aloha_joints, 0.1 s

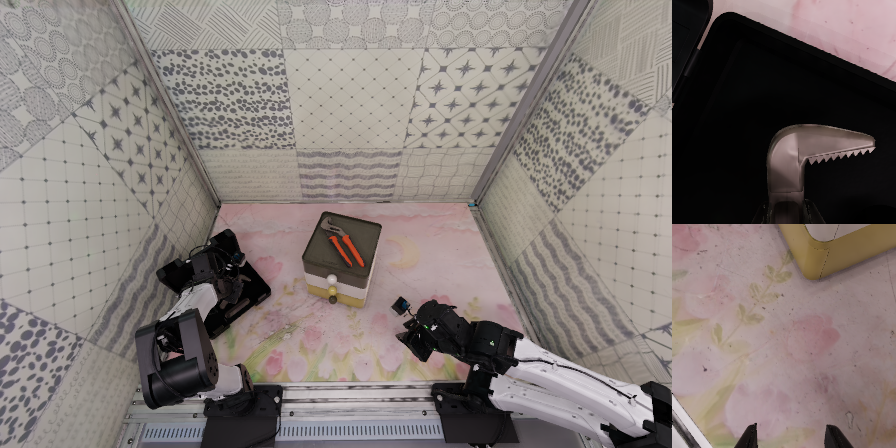R joints 57 44 35 -44 5 7, 135 -125 133, 39 44 -81, 74 -67 -1, 37. L joints 21 82 40 -18 8 40, 314 397 56, 51 4 -86, -30 -93 -22, 17. Camera -101 57 878, 64 0 -77, -1 -100 0
[0.367, 1.437, 0.703, -0.306, 0.131, 0.704, 0.19, 0.991, 0.776, 0.612, -0.774, 0.095, 0.114, 0.39]

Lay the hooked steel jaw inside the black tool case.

[0.378, 1.498, 0.675, -0.170, 0.190, 0.736, 0.02, 0.991, 0.776, 0.612, -0.774, 0.095, 0.114, 0.40]
